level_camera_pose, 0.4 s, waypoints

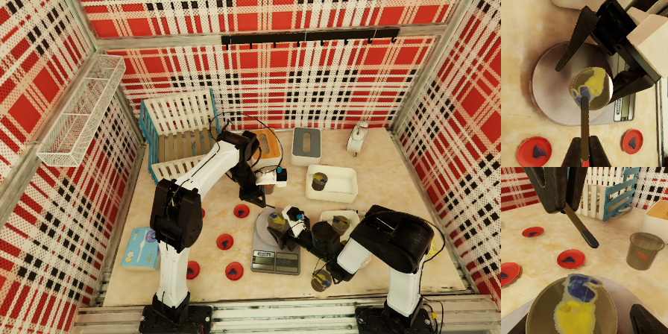R 70 812 407, -72 23 66, 67 0 74, 73. L 16 732 433, 44 86 -27, -2 -29 -96, 5. Camera 885, -2 79 62, 100 3 0
R517703352428523566567500574073 L504683358544586473498471404005

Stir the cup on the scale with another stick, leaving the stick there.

R518703352428523566568500574055 L504686358543586471498469405000
